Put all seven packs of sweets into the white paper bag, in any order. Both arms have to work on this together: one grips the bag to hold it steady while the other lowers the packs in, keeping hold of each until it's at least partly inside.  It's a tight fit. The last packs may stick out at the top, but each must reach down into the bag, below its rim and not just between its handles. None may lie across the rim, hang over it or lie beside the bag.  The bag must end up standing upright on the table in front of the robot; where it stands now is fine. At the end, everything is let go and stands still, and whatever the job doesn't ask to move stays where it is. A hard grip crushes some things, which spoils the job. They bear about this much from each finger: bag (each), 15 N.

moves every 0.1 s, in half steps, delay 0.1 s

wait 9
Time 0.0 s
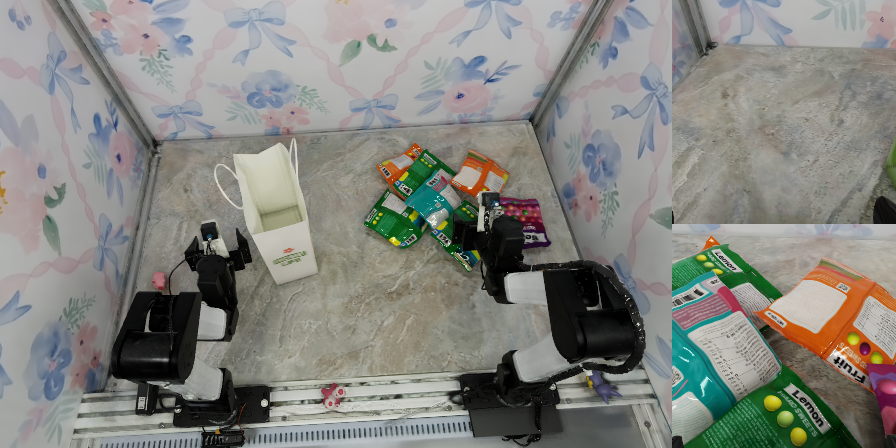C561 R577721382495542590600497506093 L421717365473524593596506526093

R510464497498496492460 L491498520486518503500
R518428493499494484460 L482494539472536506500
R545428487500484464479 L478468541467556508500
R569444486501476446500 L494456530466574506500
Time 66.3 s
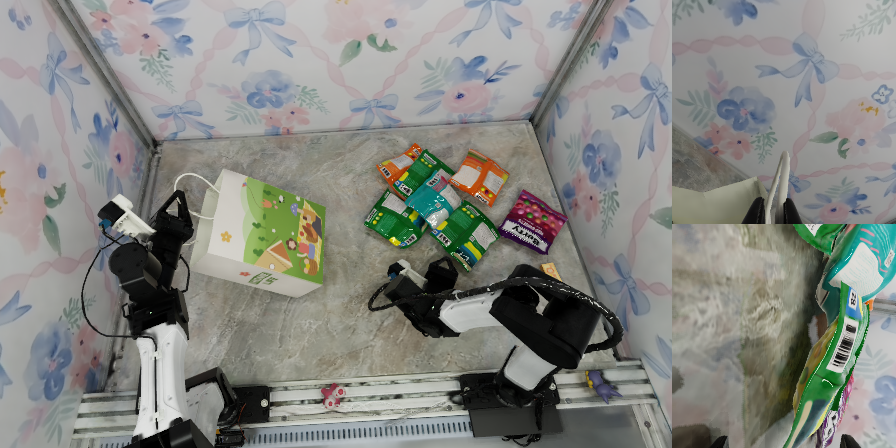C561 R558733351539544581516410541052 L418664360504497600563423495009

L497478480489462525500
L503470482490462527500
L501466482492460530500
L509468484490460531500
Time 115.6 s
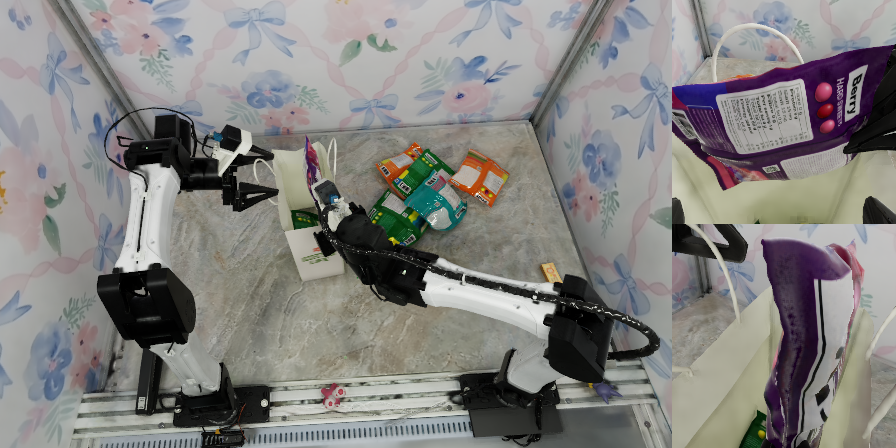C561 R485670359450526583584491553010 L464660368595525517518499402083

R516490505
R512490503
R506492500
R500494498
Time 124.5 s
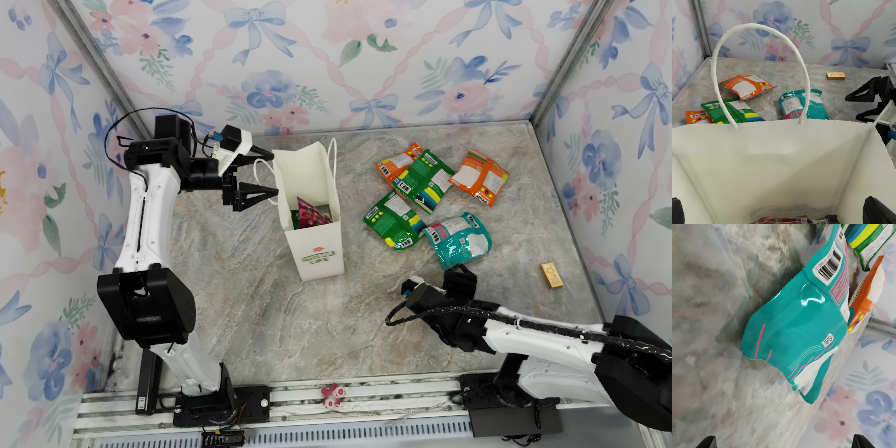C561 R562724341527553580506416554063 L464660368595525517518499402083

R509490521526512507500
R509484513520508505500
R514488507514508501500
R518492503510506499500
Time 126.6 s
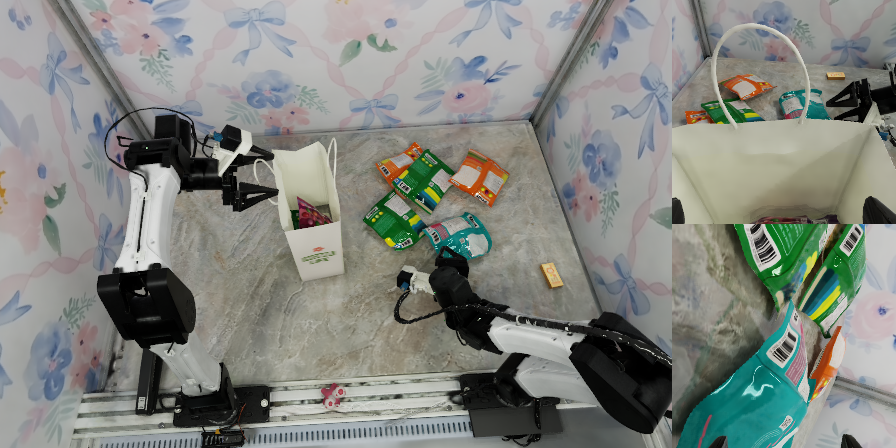C561 R555724354501547588496412547053 L464660368595525517518499402083

R439492521506448506500
R447488509506462508500
R456484503506472508500
R468488502506480506500
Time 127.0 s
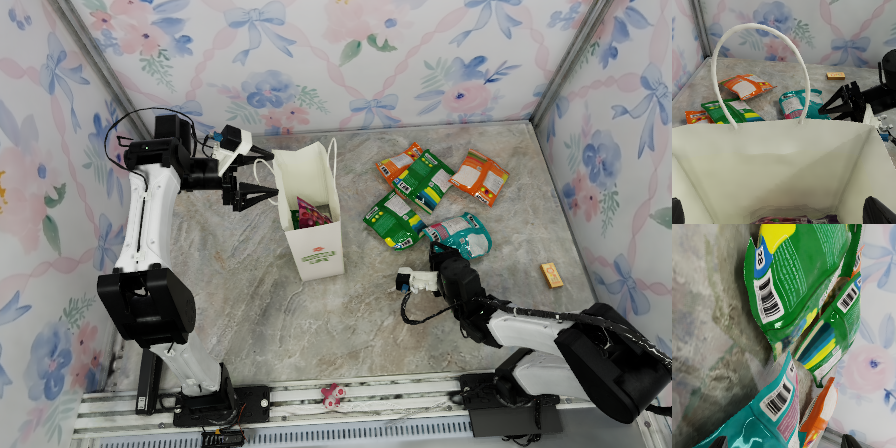C561 R550725357484548586487412547053 L464660368595525517518499402083

R476490503504486506500
R478490503504488506500
R484492503504492504500
R490496501502496504500
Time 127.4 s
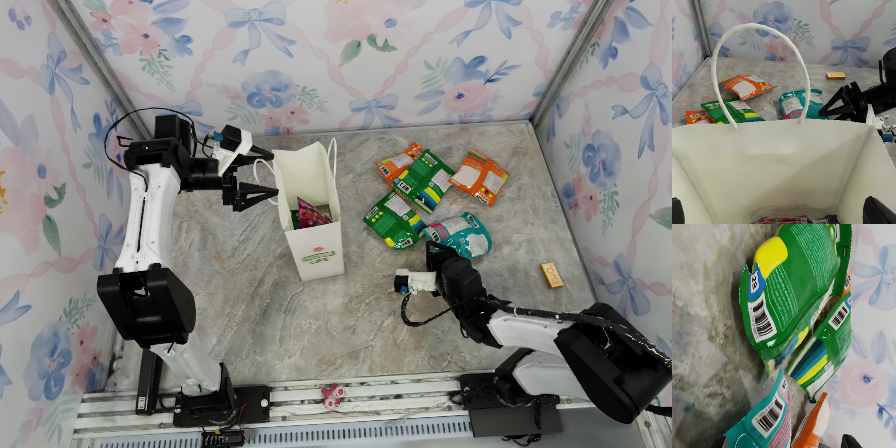C561 R547724357478547586486412545053 L464660368595525517518499402083

R496498502
hold
hold
hold
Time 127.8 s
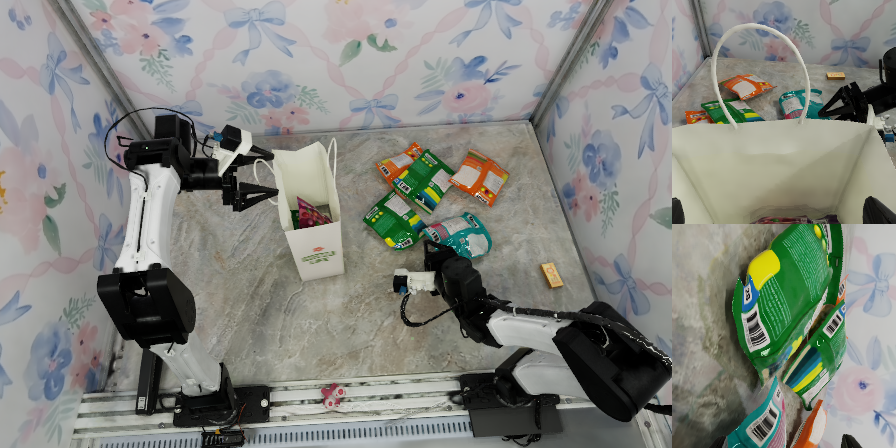C561 R546723357476546586487411544053 L464660368595525517518499402083

hold
R503526518
R504552534502504500500
R500558542
R487532543510500505500
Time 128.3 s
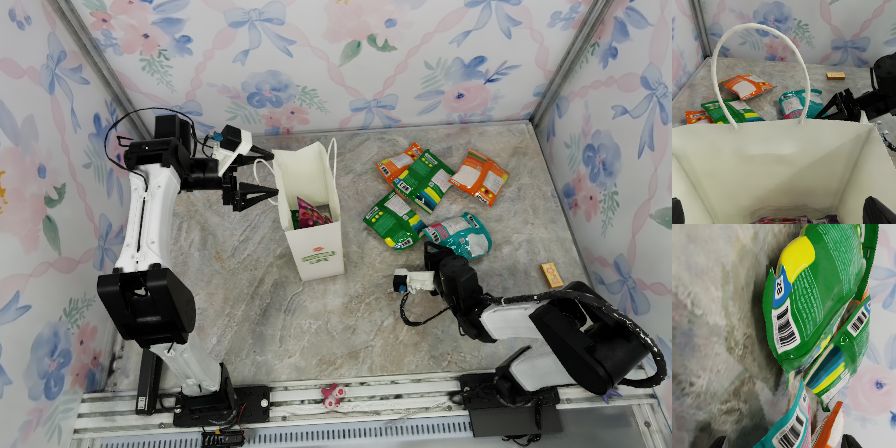C561 R548732359480550584485413548052 L464660368595525517518499402083

R477496549516498509500
R479502547508496504500
R479504551
R479508555
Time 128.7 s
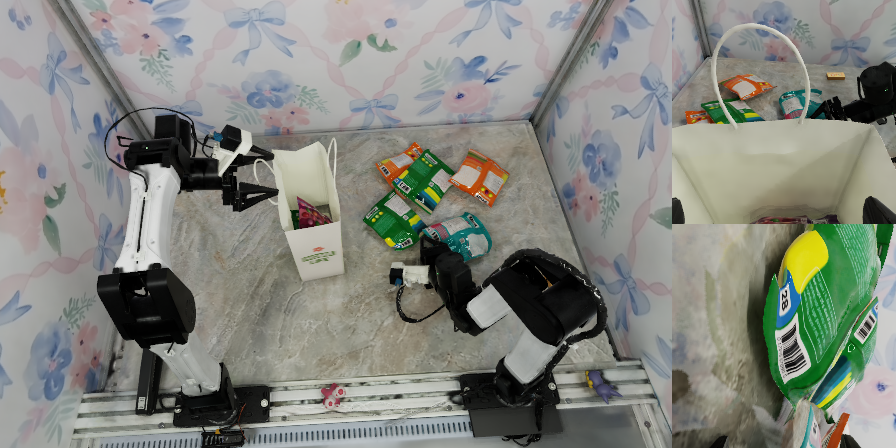C561 R546734366479545587489411543052 L464660368595525517518499402083

R479508557
R479510555496496496500
R486508539496496496500
R489508523494496496500
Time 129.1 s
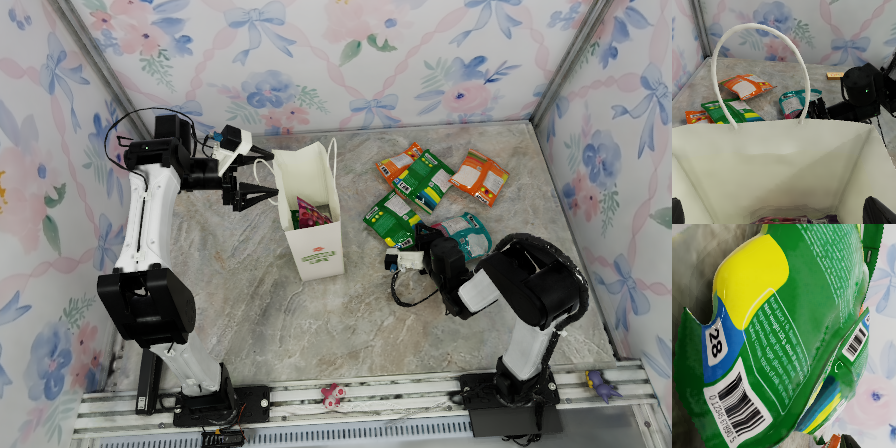C561 R544734375478543588490410542052 L464660368595525517518499402083

R493504512494498496495
R493500510496498496495
R496496508496498496494
R495492510498498496494
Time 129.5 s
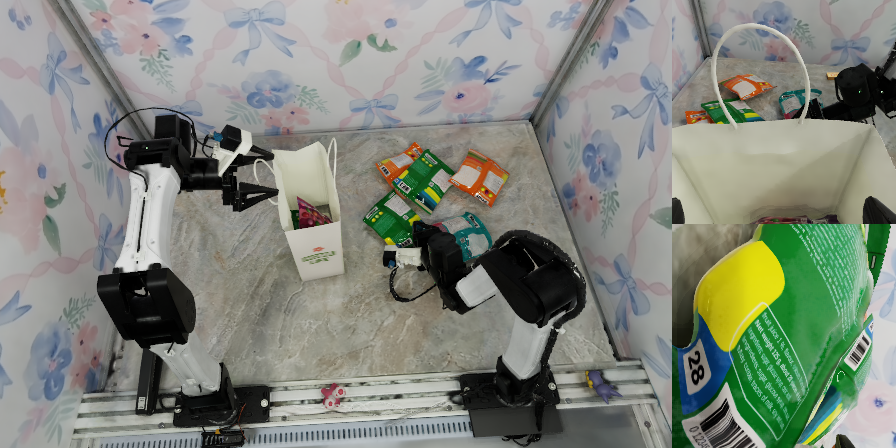C561 R543735377478545587489410543047 L464660368595525517518499402083

R495490510498498498494
R495488510500500498494
R495484510502500498494
R495482512502500500494
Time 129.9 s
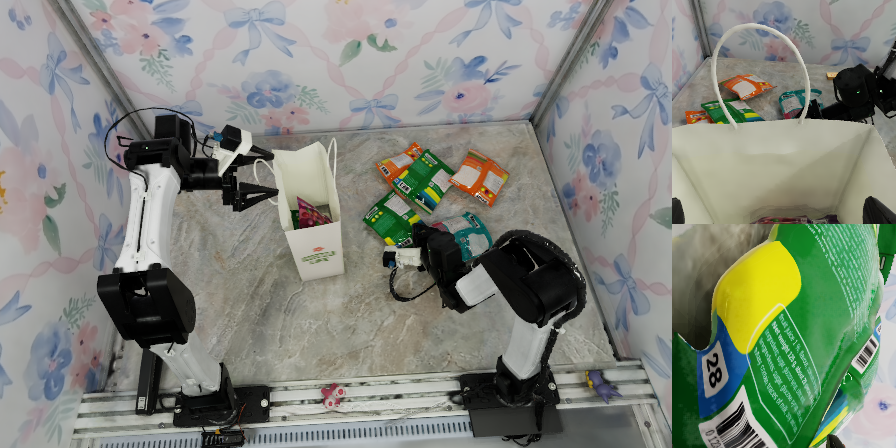C561 R543736377478546586488411545038 L464660368595525517518499402083

R493480512504500500494
R493482510504500500494
R496486506502500500494
R498492502502500500494
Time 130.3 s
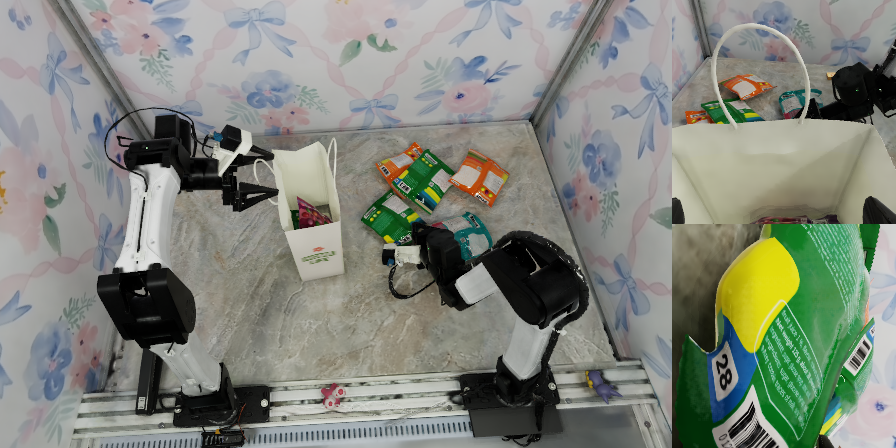C561 R542734378478546586487411544029 L464660368595525517518499402083

R498492502502500500494
R498494502502500500494
R498494502502500502494
R498494502502500502494
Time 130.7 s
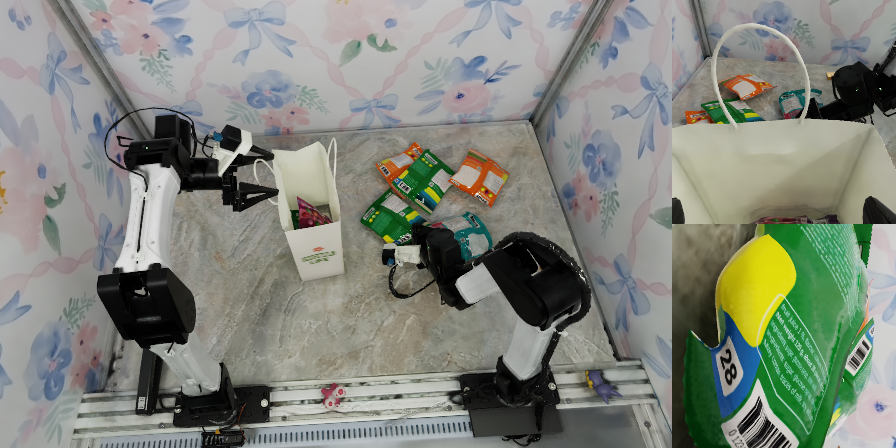C561 R542734378478546586487411545020 L464660368595525517518499402083

R498496502502500502494
R498496502502500502494
R498496502502500502495
R498496502
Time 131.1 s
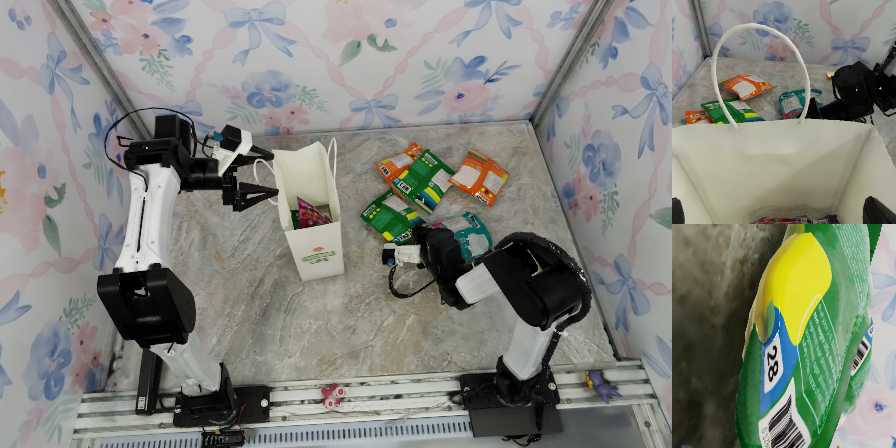C561 R542734378478546586487411544013 L464660368595525517518499402083

R498496502
R498496502
R498496502
R498496502
R500496502
R500496502
R498496502
R498496502
R498496502
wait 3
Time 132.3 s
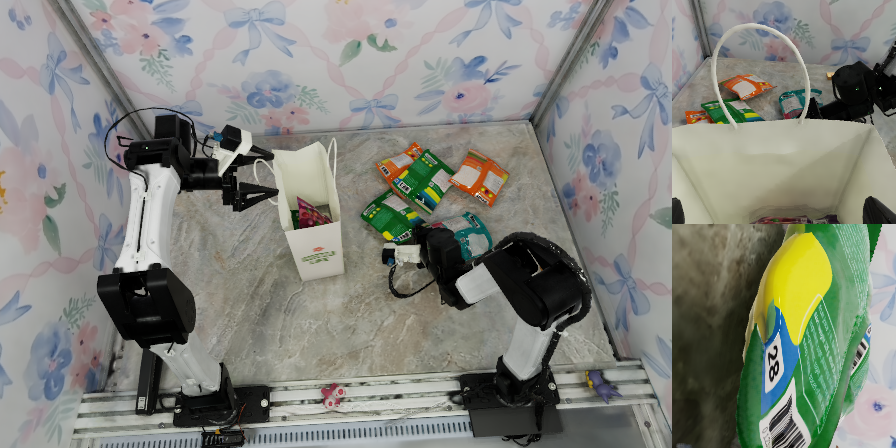C561 R542734378478546586487411544012 L464660368595525517518499402083

hold
R502496502497500510500
R504492502495500520500
R512484505489500543500
R518476505484500563500
R526470503479500583500
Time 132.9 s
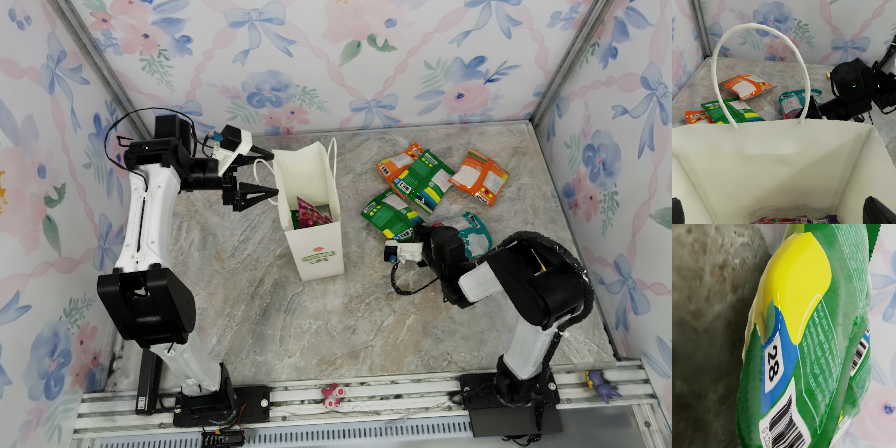C561 R543733379472546584498412547012 L464660368595525517518499402083

R528470500477500595500
R528476496474498603500
R523484491472494607500
R507454474470492600500
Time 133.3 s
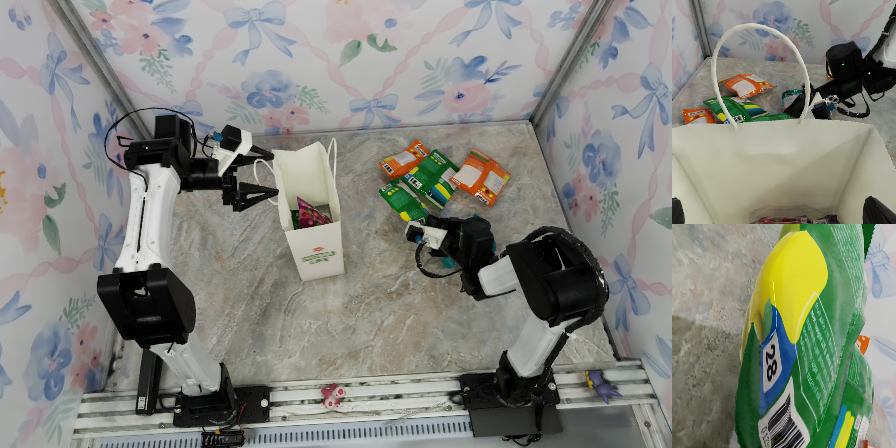C561 R550727383457536583538424553012 L464660368595525517518499402083

R493424455471490592500
R459390440474488575500
R442370437478490561500
R428390428476492541500
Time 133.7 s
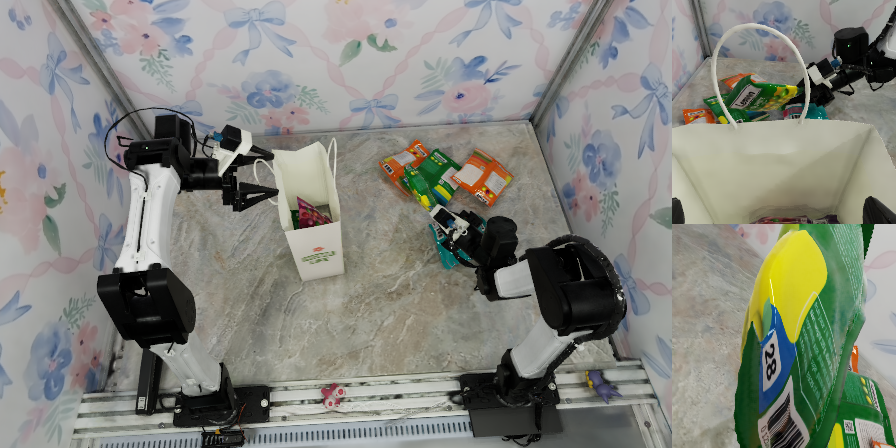C561 R551711380445520581566451557012 L464660368595525517518499402083

R421430417466494526500
R439464406459500514500
R461478404459508508500
R486478397462512504500
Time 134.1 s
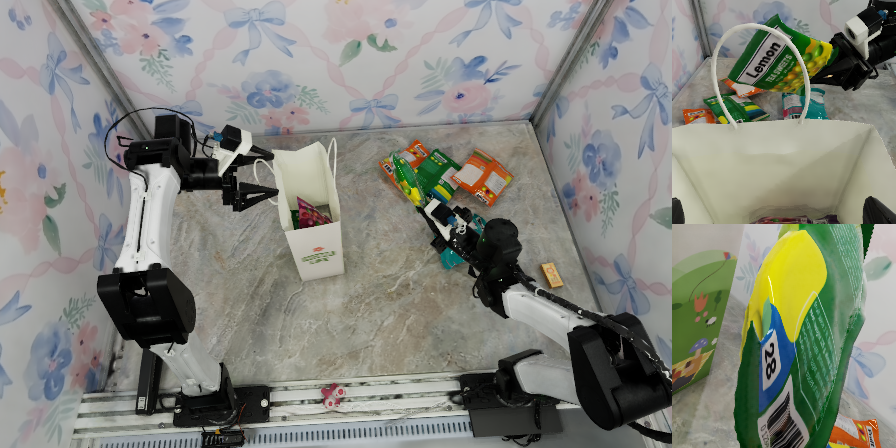C561 R537687366435509576568464563012 L464660368595525517518499402083

R498478392464514502500
R494474399464514502500
R483464411466514502500
R464454434468516500500
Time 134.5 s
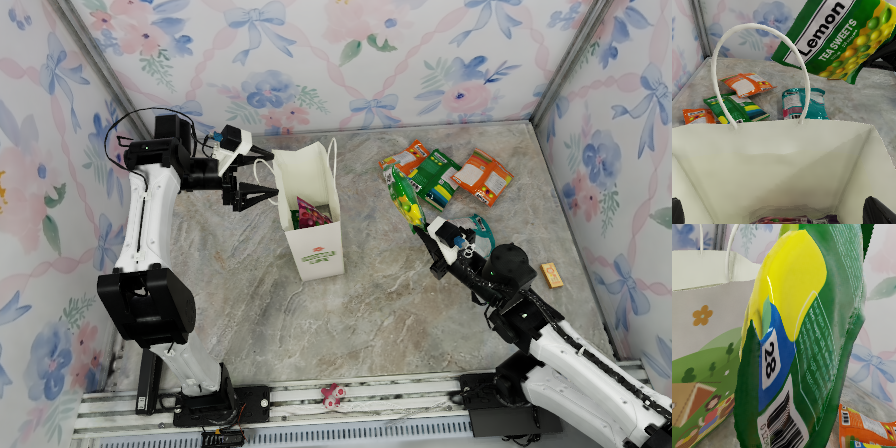C561 R531673346433508574570474566012 L464660368595525517518499402083

R455450451470518498500
R443444473476522499500
R436438490480524501500
R422444492482524501500
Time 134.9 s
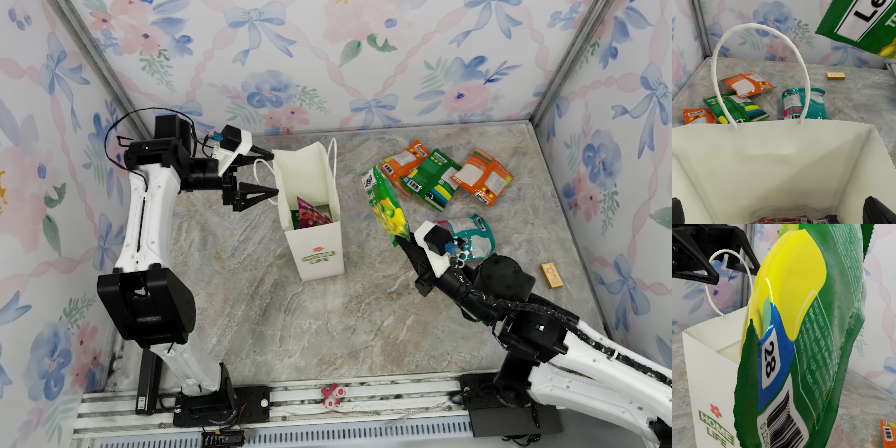C561 R519656334431510572570486570012 L464660368595525517518499402083

R415446483486522503500
R412450463490518505500
R413446453491518510500
R432460458494518506500
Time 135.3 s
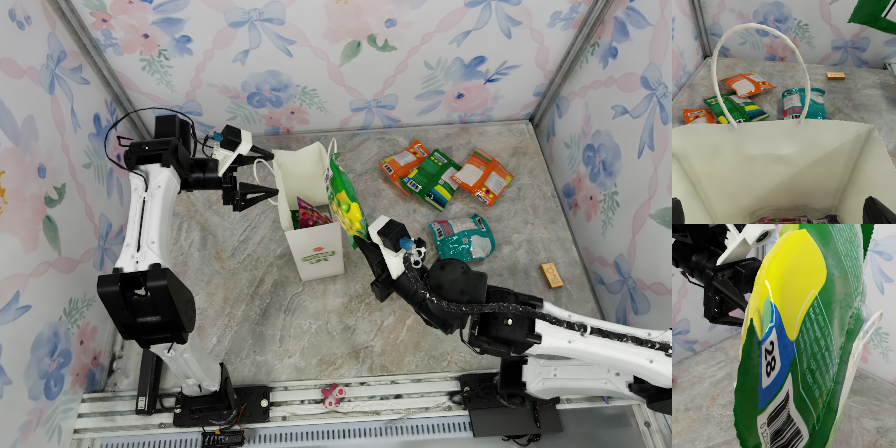C561 R501646327432512572572495569012 L464660368595525517518499402083

R450476467496518504500
R483498489498518498500
R498510504498516494500
R505512512500512492500
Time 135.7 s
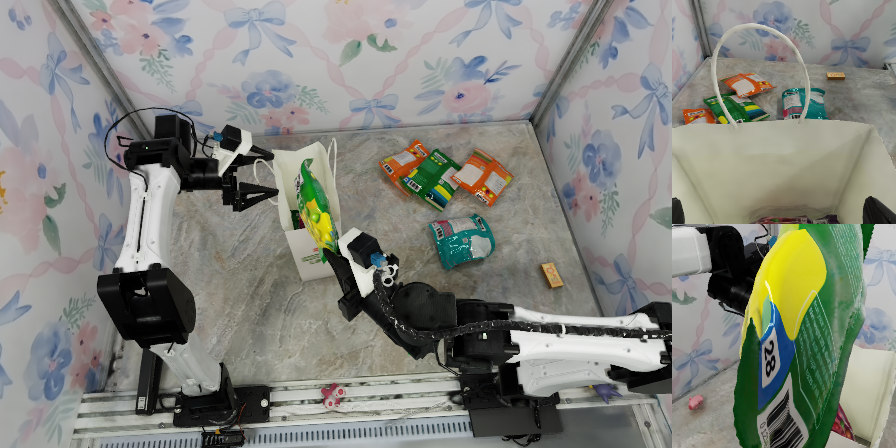C561 R491640320433510574574501567012 L464660368595525517518499402083

R503510510500508492500
R502512506501506490500
R500512506501506490500
R500512504501504490500
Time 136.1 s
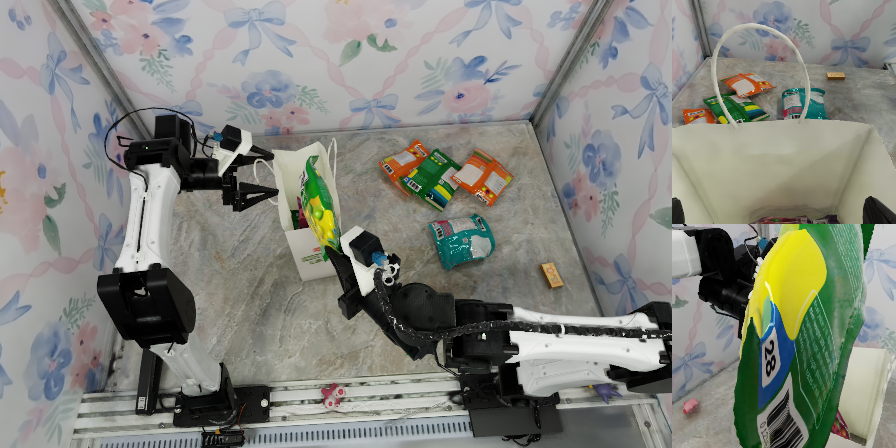C561 R492640320436510576576502565012 L464660368595525517518499402083

R500514504501502490500
R500512502500500492500
R500506500
hold
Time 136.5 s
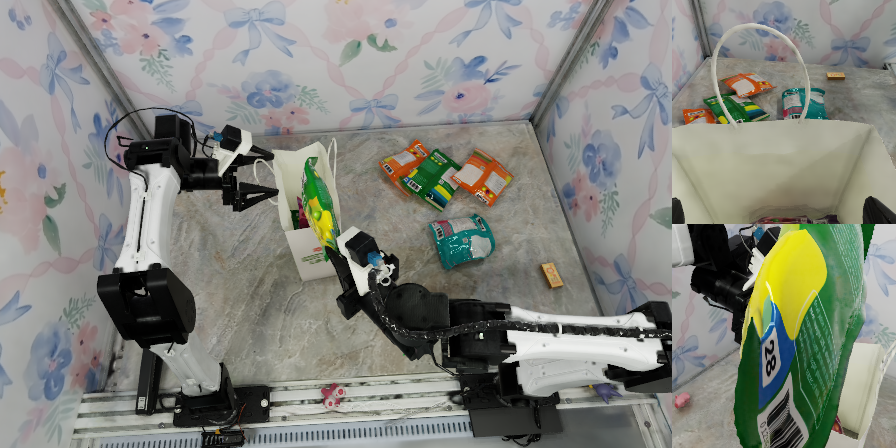C561 R492641321437512577577499564012 L464660368595525517518499402083

hold
hold
hold
R495504524484502495500
R491512546465504488500
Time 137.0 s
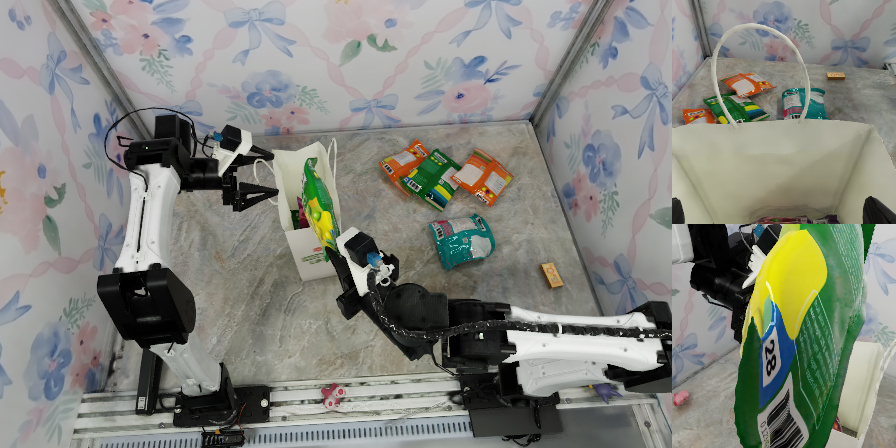C561 R492641321437513577577498563012 L464660368595525517518499402083

R488522563449506483500
R490542564439504478500
R488564565437502474500
R488576571435500472500
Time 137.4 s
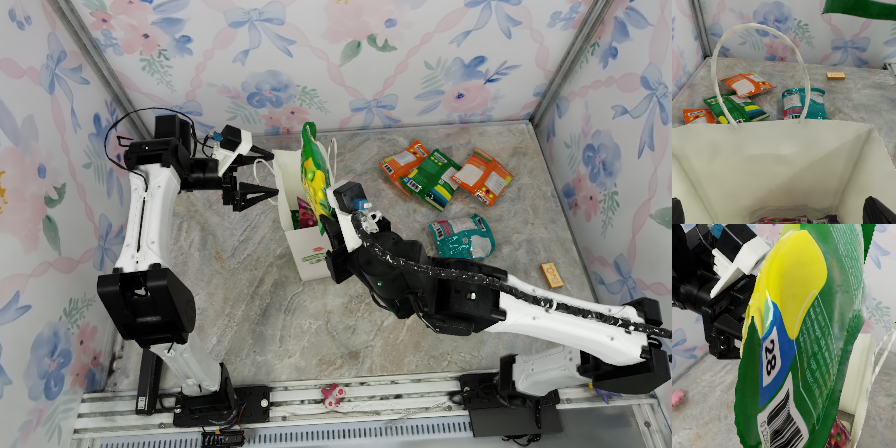C561 R490637334443530577581507558012 L464660368595525517518499402083

R488572577449500477500
R490562578461500482500
R490550576475498489500
R483534579484498495500
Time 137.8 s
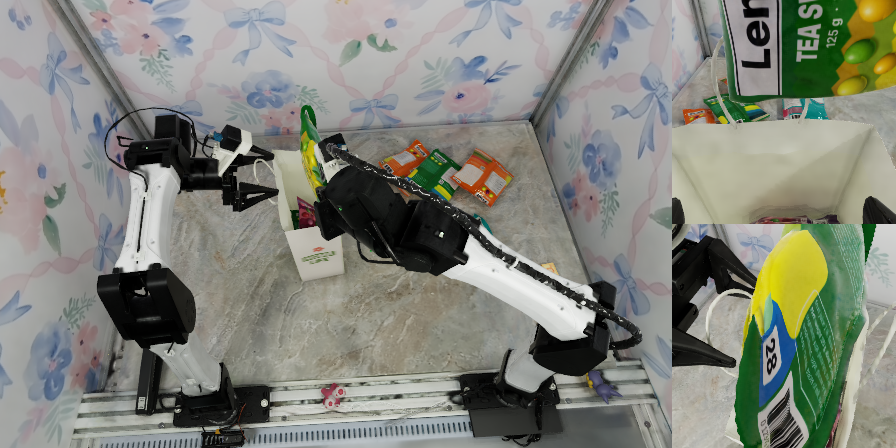C561 R488645351451551570585511551012 L464660368595525517518499402083

R486542561490498497500
R488554541494496500500
R491566514498494500500
R494576502500492502500
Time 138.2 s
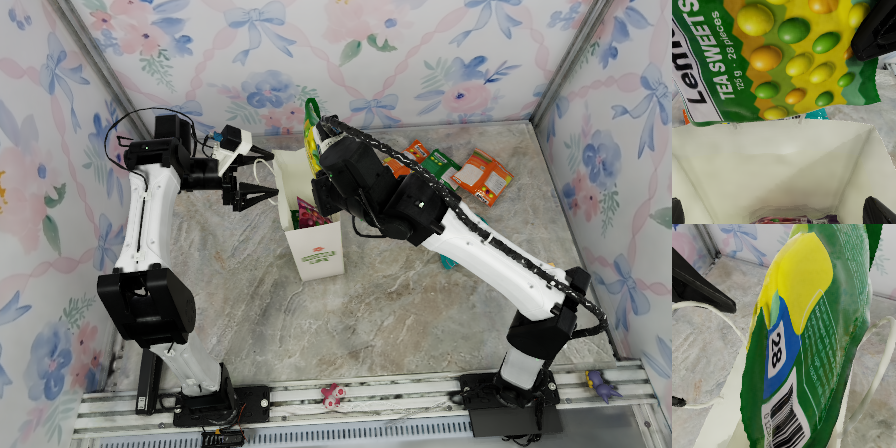C561 R487652361454557568587512548012 L464660368595525517518499402083

R506562494502494506500
R512534495507496514500
R512502493511498519500
R515502489507500514500
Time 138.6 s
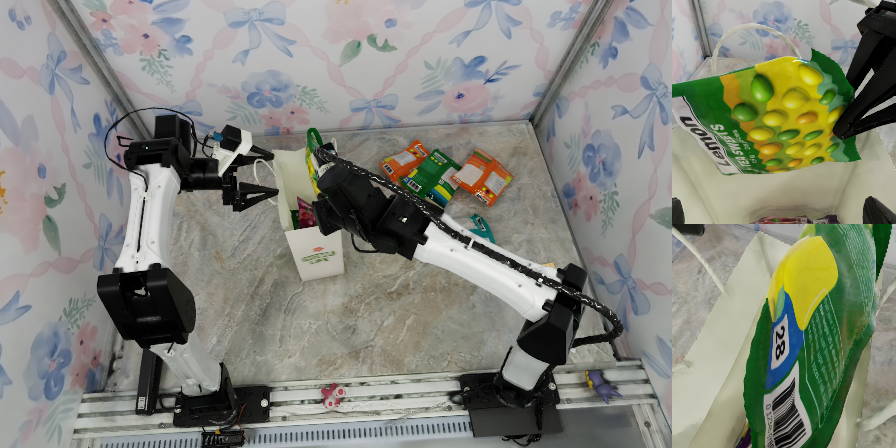C561 R487668360454561565586510551012 L464660368595525517518499402083

R513498491505500510500
R510496493504500506500
R510496493
R510494493
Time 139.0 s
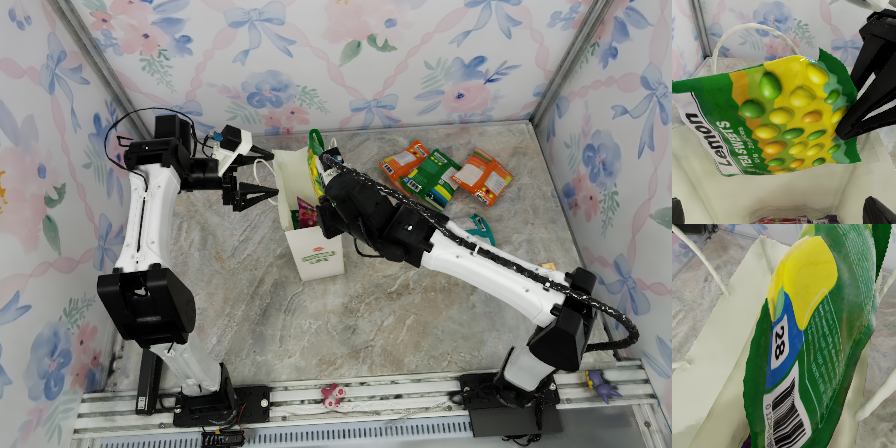C561 R487669360452558566585512551011 L464660368595525517518499402083

R510494493
R510494493
R508494494
R506496496
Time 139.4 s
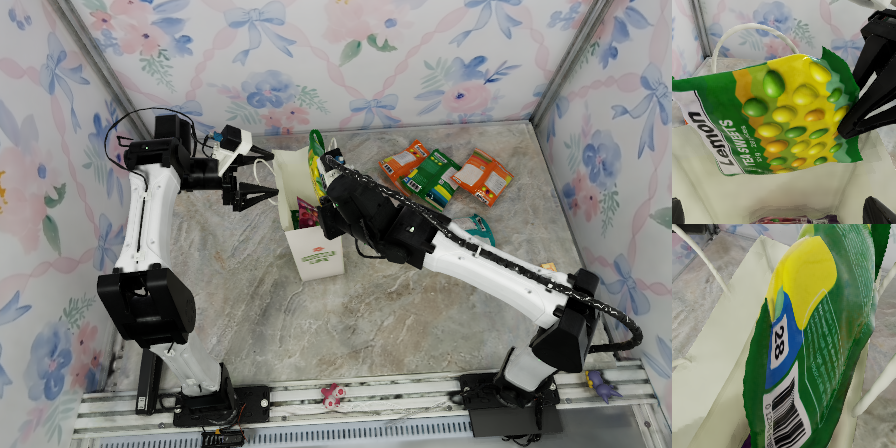C561 R488668359451557566585512551011 L464660368595525517518499402083

R504496500
hold
hold
hold
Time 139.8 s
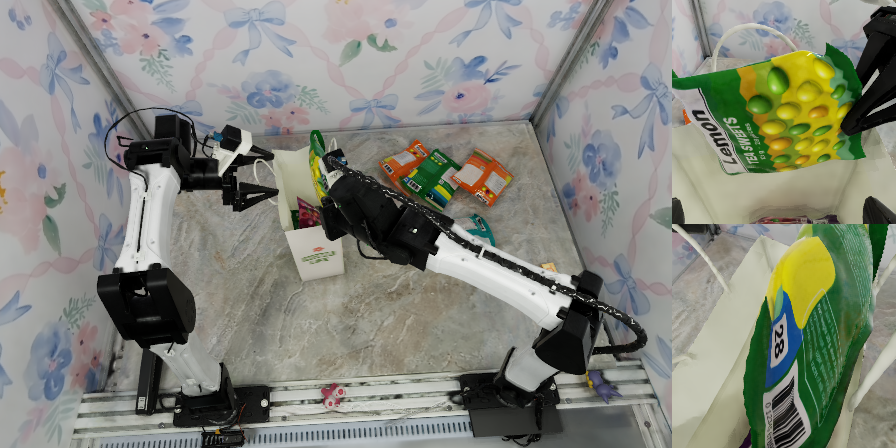C561 R488668359451557566585513552011 L464660368595525517518499402083

R500498500500502500521
R502498500500502500521
R500502500500500500512
R498508498
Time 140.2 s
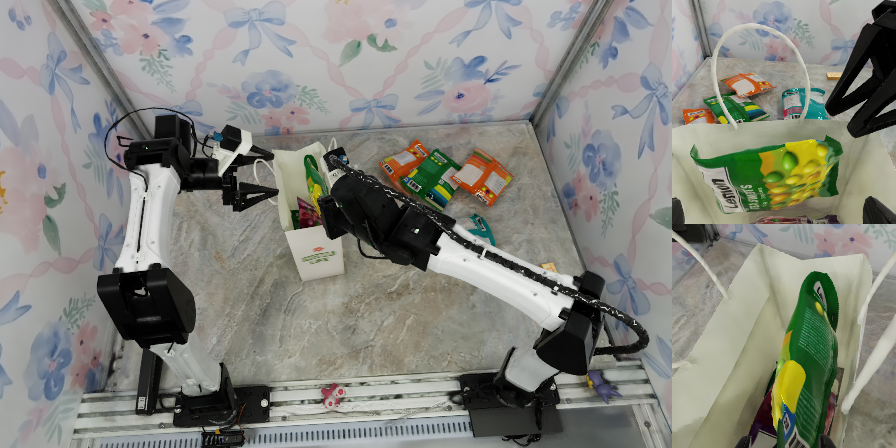C561 R489667359451555568585513551032 L464660368595525517518499402083

R496512498
R498514498
R498514498
R498514498
R513486475
R531458454
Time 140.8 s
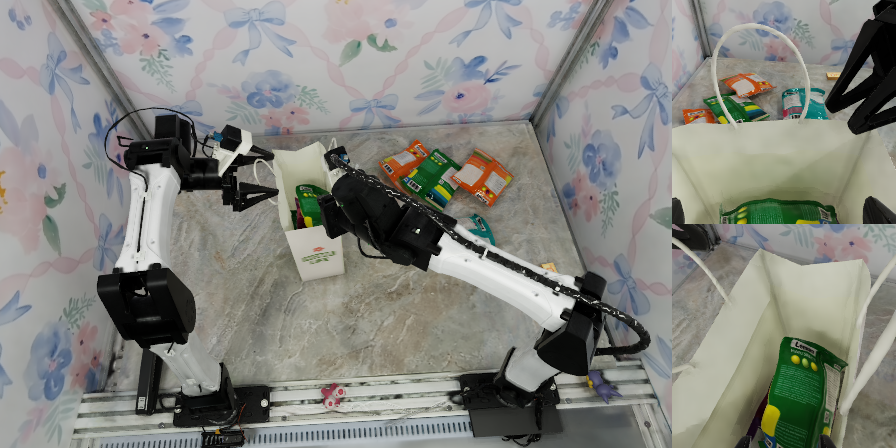C561 R489666359451555568585513551032 L464660368595525517518499402083

R565448422508498500500
R592436401520496507500
R618480431518504501531
R623524479514514495531
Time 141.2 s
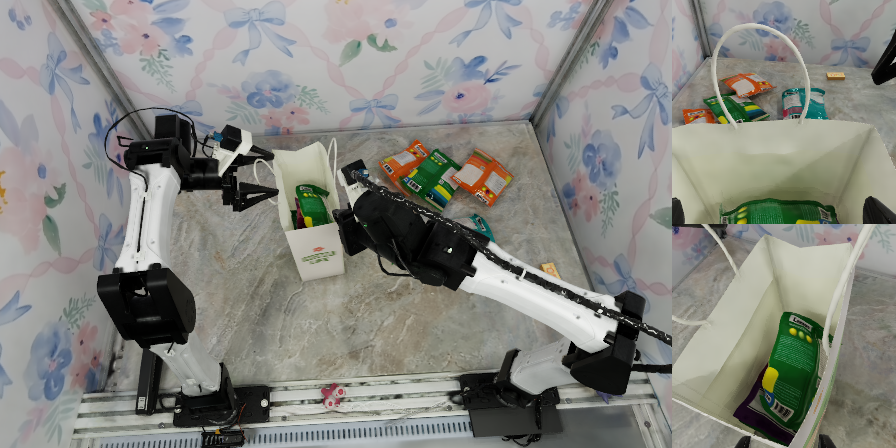C561 R499661347449553568584512554039 L464660368595525517518499402083

R601572548497524482515
R587608587482530473500
R582614601470532472500
R583626587461528474500
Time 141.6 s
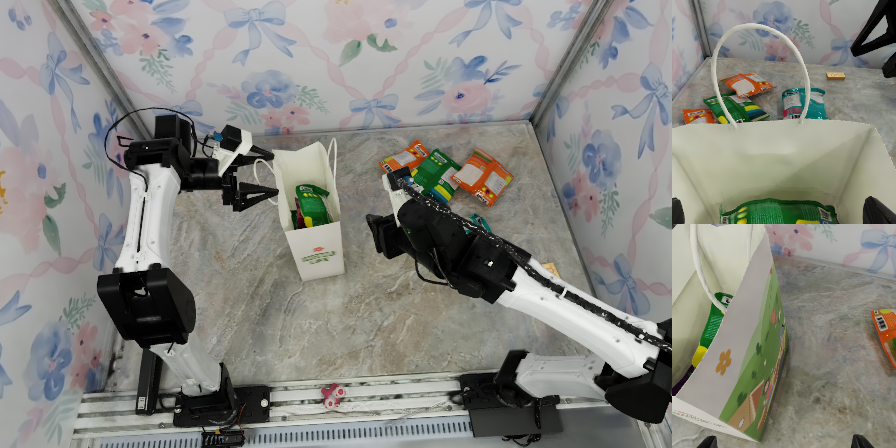C561 R517668353462555574591508541062 L464660368595525517518499402083

R592632569453526477500
R601630556449526483500
R610630542445526487500
R614630533442528491500
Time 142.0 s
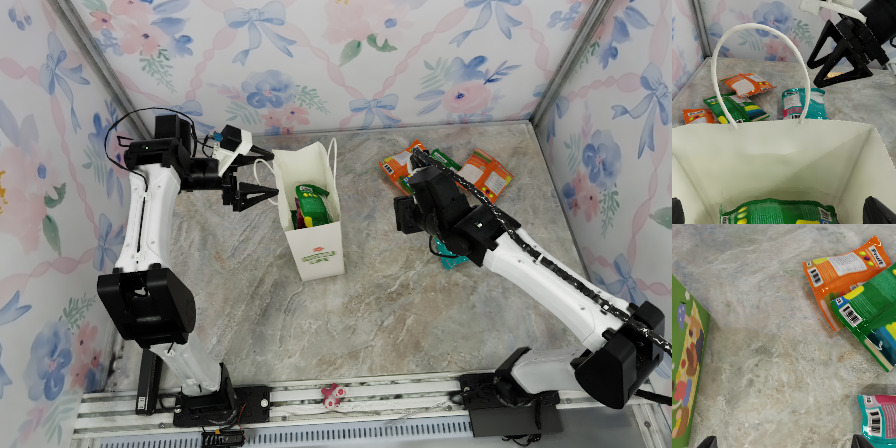C561 R534685368482572567598505521062 L464660368595525517518499402083

R617626517440530497500
R622624505440532503500
R625618489439536509500
R626614477439540515500
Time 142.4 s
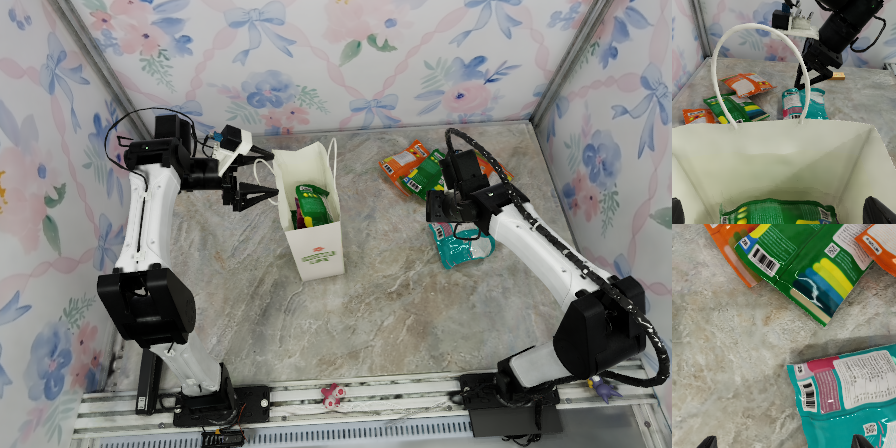C561 R556702375495587549600506499062 L464660368595525517518499402083

R600598466445534515500
R576584460451528515500
R534556462463514512500
R508536468473506510500
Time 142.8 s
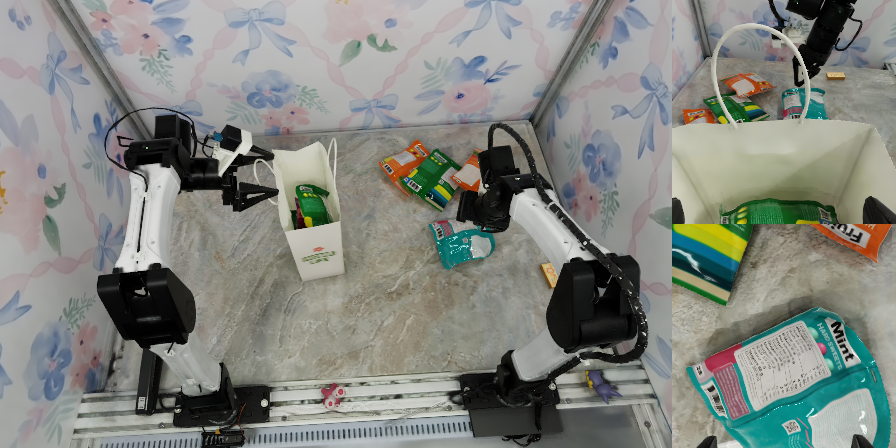C561 R575714374499595530597509477062 L464660368595525517518499402083

R494522474482500507500
R493518478486500505500
R497518480486500503500
R497518480486500503500
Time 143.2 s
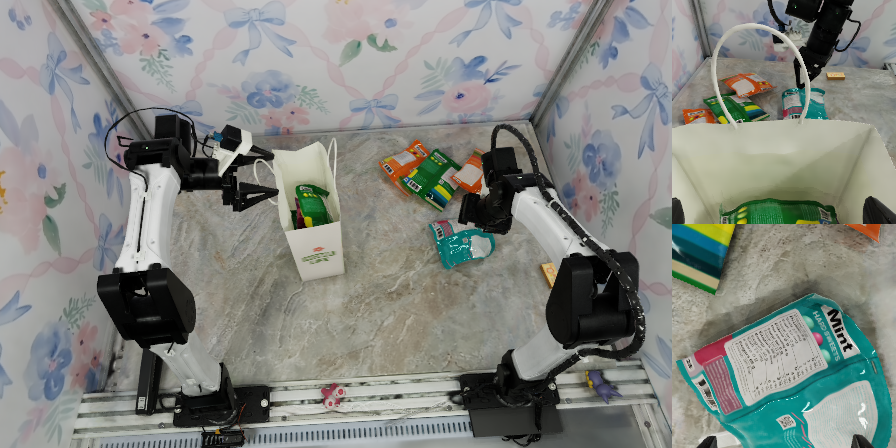C561 R575716373496596527597510476062 L464660368595525517518499402083

R499516482488502501500
R501512488490502501500
R502504494
hold
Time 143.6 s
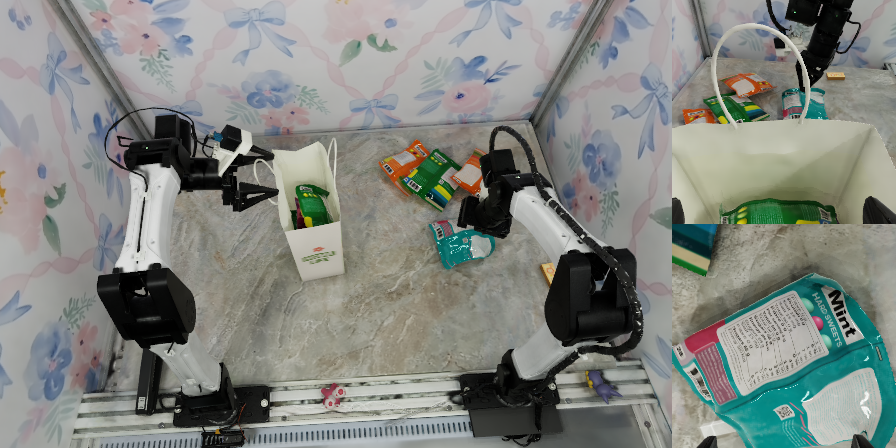C561 R575718370495598521596510475062 L464660368595525517518499402083

R502496502
R500496506
R500496506
R500494506
R500496506
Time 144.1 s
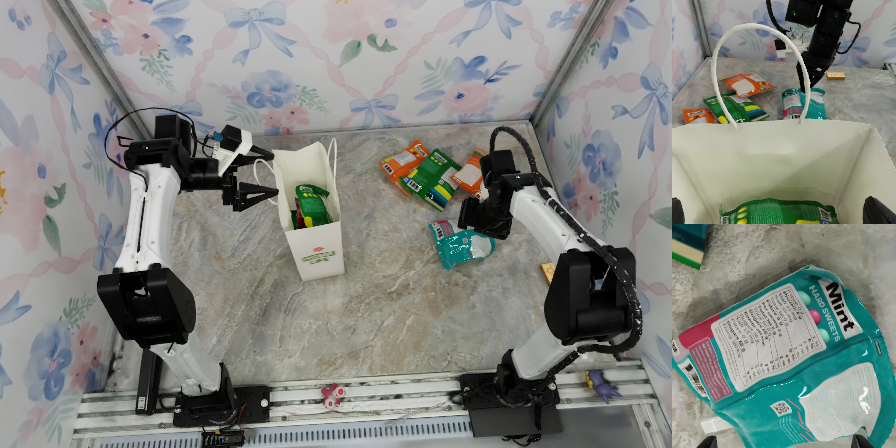C561 R575718370495598520596510475062 L464660368595525517518499402083

R500496504
hold
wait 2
R494536504502496498500
R488570505502494496500
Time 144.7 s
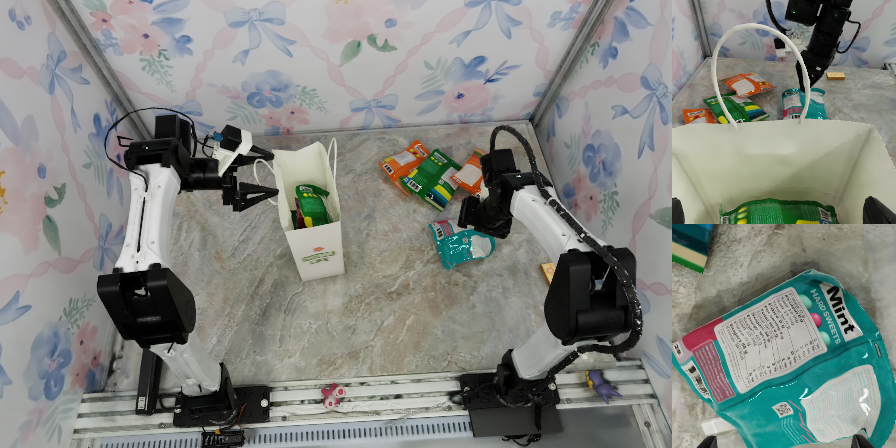C561 R575718370495598521596510475062 L464660368595525517518499402083

R486592503500494496500
R488596497498494496500
R490572503502494496500
R492554506506496498500
